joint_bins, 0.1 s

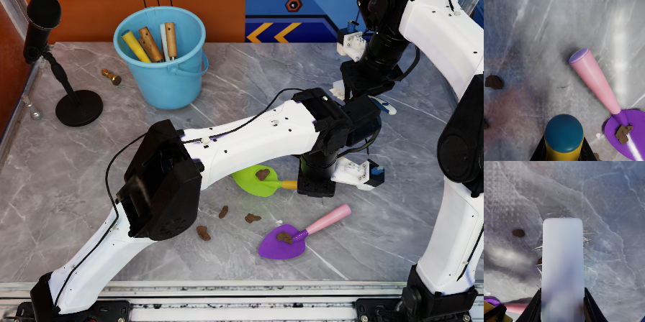R joints 9 114 106 -74 -1 -10, 406 -240 160, 14 4 -99, 32 -95 1, 32. L joints -62 140 129 -70 1 39, 240 -149 76, 7 -14 -99, -98 18 -10, 24. Camera -116 4 720, 55 -1 -84, -1 -100 0

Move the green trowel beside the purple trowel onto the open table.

128 128 128 128 128 128 0 132 119 113 132 127 108 0
